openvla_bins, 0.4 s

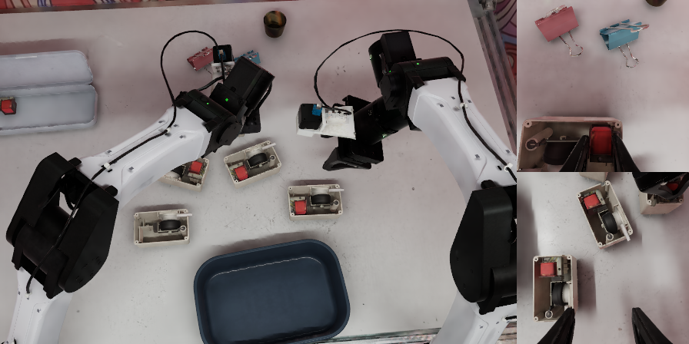R 121 -39 857, -52 33 79, -1 -92 38, 53. L -46 -112 931, 3 -21 98, 99 -9 -5, 21. Camera 878, 2 -38 -93

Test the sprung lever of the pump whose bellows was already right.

128 128 128 128 128 128 147 130 129 128 127 123 131 37
